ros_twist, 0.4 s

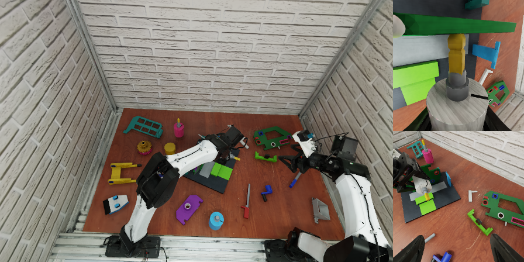R 306 -282 251, 64 54 -55, 65 -76 0, 80. L 373 -47 125, 47 -19 -86, 79 -34 51, 53. Camera -111 93 905, 61 -2 -79, 2 -100 4

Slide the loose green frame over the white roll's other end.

right_twist: {linear: {x: 0.000, y: 0.000, z: 0.000}, angular: {x: 0.00, y: 0.00, z: 0.00}}
right_gripper: {position: 0.081}
left_twist: {linear: {x: -0.001, y: -0.001, z: 0.002}, angular: {x: 0.01, y: -0.01, z: 0.00}}
left_gripper: {position: 0.041}
